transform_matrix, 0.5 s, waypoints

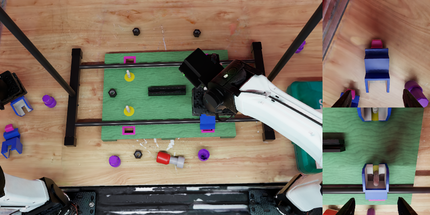R 245 -105 101, 16 0 -99, -1 -100 -1, 57. L 289 448 79, 15 11 -98, 53 -85 -2, 64. Camera -7 3 846, 32 3 -95, -1 -100 -3
right matrix: 0.987 -0.008 0.163 0.245 -0.008 -1.000 0.004 -0.105 0.163 -0.005 -0.987 0.101; gripper: 0.057
left matrix: 0.834 0.531 0.150 0.289 0.519 -0.847 0.112 0.448 0.186 -0.015 -0.982 0.079; gripper: 0.064

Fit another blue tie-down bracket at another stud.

right matrix: 0.986 -0.008 0.164 0.245 -0.009 -1.000 0.005 -0.105 0.164 -0.006 -0.986 0.103
left matrix: 0.829 0.547 0.120 0.282 0.540 -0.837 0.085 0.445 0.147 -0.006 -0.989 0.068; gripper: 0.065
